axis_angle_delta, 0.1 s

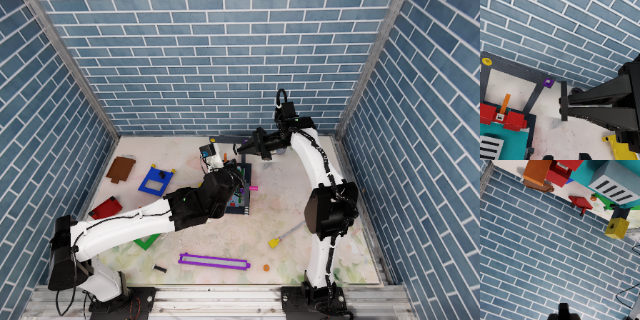R 399 -84 281, 5 89 -45, -89 -16 -42, 9. L 312 -50 321, 94 -19 -27, -5 -89 45, 19. Camera -120 -86 875, 63 1 -78, 0 -100 -2

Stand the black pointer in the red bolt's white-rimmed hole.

right gripper: 0.0
left position: 0.2 0.1 0.3; rotation: -0.85 -0.51 0.11 0.6; gripper: 2.0
